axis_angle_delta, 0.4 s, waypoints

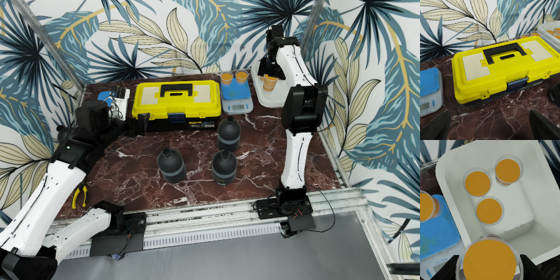R 513 -352 175, 40 -20 -89, -39 -92 3, 63. L 289 184 279, 82 -33 -47, -38 -93 0, 86. Camera -181 -28 852, 51 -4 -86, -10 -99 -2

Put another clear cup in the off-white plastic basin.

right position: 3.2 -4.9 -0.1; rotation: 0.09 -0.12 0.99 10.6; gripper: 5.9
left position: 0.0 0.0 0.0; rotation: 0.54 0.81 0.24 0.2
